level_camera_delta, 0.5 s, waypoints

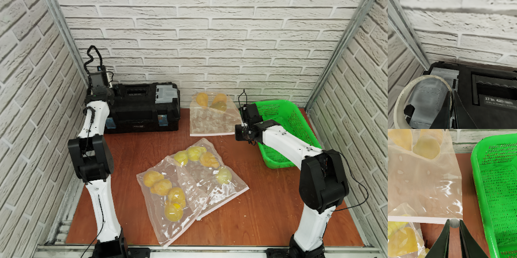R 218 756 593, 0 80 59, 100 0 1, 16. L -384 665 772, -21 51 84, 97 1 24, 5. Camera 887, 0 77 63, 100 0 0

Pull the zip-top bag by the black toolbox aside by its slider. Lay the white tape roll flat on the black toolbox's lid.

R500500500500500500484 L502496516504505500495
